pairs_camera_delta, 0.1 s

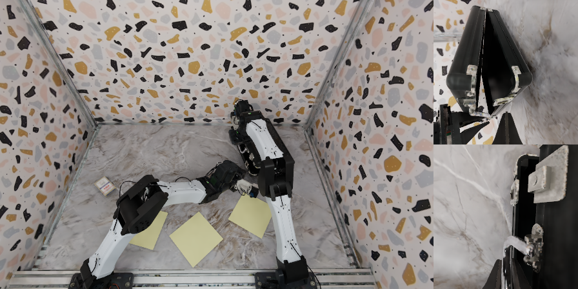R 97 -16 1052, -13 32 94, 96 -22 20, 10. L 113 116 956, 60 -20 77, -31 84 45, 0. Camera 887, 2 -64 -77

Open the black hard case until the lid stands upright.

R: position x=+1 y=+1 z=-3 rotation rx=-0.3 ry=+0.2 rz=-0.2 grip=-10 | L: position x=+2 y=+1 z=+1 rotation rx=-0.1 ry=+0.5 rz=+0.1
